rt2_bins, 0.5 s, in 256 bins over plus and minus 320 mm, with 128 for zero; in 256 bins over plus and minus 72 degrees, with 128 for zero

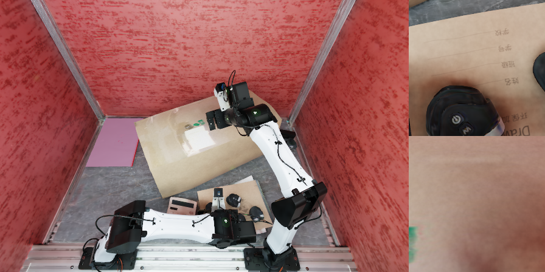R 426 -109 338, 68 31 -66, 41 -91 0, 90. L 141 -100 101, 66 1 -75, 2 -100 1, 90. Camera -122 -45 878, 64 -1 -77, 0 -100 1

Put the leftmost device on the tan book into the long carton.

0 128 128 128 128 128 128 1 134 129 107 134 130 124 1
